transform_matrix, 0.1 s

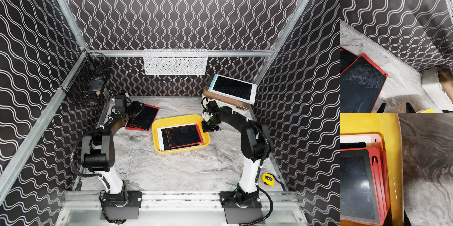R 393 -171 51, 12 20 -97, 16 -97 -18, 7. L 500 245 173, 76 -43 -49, 8 -69 72, 30. Camera -119 58 882, 62 0 -78, 1 -100 0
right matrix: 0.980 0.160 0.122 0.393 0.134 -0.971 0.196 -0.171 0.150 -0.176 -0.973 0.051; gripper: 0.007
left matrix: 0.644 0.076 0.761 0.500 0.584 -0.691 -0.426 0.245 0.493 0.719 -0.490 0.173; gripper: 0.030

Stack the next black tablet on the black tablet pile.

right matrix: 0.980 0.152 0.132 0.401 0.120 -0.968 0.220 -0.166 0.161 -0.200 -0.966 0.053; gripper: 0.000
left matrix: 0.644 0.075 0.761 0.500 0.584 -0.691 -0.426 0.245 0.495 0.719 -0.489 0.173; gripper: 0.029
